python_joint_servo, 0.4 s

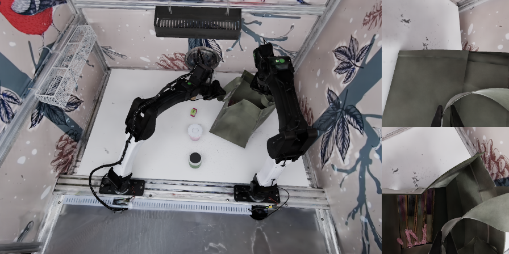R joints 10 101 114 -83 23 34, 380 -306 280, 38 -31 -87, -50 -86 9, 7. L joints -38 131 115 -19 28 -53, 446 -144 167, 28 -79 -54, -14 -59 79, 10. Camera -190 -19 944, 49 3 -87, 5 -100 0
right.servo_j([0.177, 1.754, 1.998, -1.449, 0.396, 0.598])
right.gripper.move(0.007)
left.servo_j([-0.655, 2.293, 2.004, -0.331, 0.482, -0.923])
left.gripper.move(0.010)

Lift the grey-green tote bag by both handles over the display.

right.servo_j([0.175, 1.744, 1.994, -1.439, 0.392, 0.592])
right.gripper.move(0.000)
left.servo_j([-0.657, 2.289, 1.994, -0.310, 0.461, -0.926])
left.gripper.move(0.000)
